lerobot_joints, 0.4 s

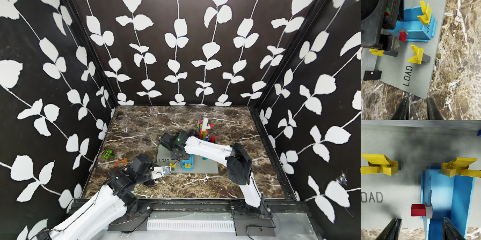R joints 61 122 103 -64 14 58, 252 55 95, 26 -3 -96, 1 -100 3, 51. L joints -38 33 29 -45 4 45, 150 166 135, 46 -47 -75, -89 -20 -42, 21. Camera -124 59 883, 63 0 -77, 1 -100 1
{"right_j1.pos": 61.3, "right_j2.pos": 122.1, "right_j3.pos": 103.0, "right_j4.pos": -64.5, "right_j5.pos": 14.1, "right_j6.pos": 58.1, "right_grip.pos": 55, "left_j1.pos": -38.5, "left_j2.pos": 33.4, "left_j3.pos": 29.1, "left_j4.pos": -45.3, "left_j5.pos": 4.3, "left_j6.pos": 44.9, "left_grip.pos": 23}

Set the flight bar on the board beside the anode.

{"right_j1.pos": 61.6, "right_j2.pos": 119.8, "right_j3.pos": 104.3, "right_j4.pos": -66.9, "right_j5.pos": 14.5, "right_j6.pos": 59.1, "right_grip.pos": 56, "left_j1.pos": -38.5, "left_j2.pos": 33.3, "left_j3.pos": 29.1, "left_j4.pos": -45.3, "left_j5.pos": 4.3, "left_j6.pos": 44.9, "left_grip.pos": 22}
